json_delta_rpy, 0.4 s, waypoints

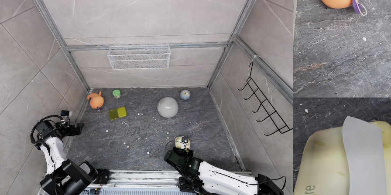R 175 -222 73, 75 -11 -65, -13 -99 2, 67. L 247 447 177, 78 0 -63, 0 -100 0, 94. Camera -99 -57 876, 64 8 -76, 8 -100 -4

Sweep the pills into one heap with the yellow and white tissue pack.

{"right": {"position": {"x": 12.5, "y": 5.6, "z": 0.7}, "rotation": {"roll": -0.5, "pitch": -0.2, "yaw": -3.4}, "grip": 0.28}, "left": {"position": {"x": 0.0, "y": -0.1, "z": -0.1}, "rotation": {"roll": 0.0, "pitch": 0.0, "yaw": 0.7}}}
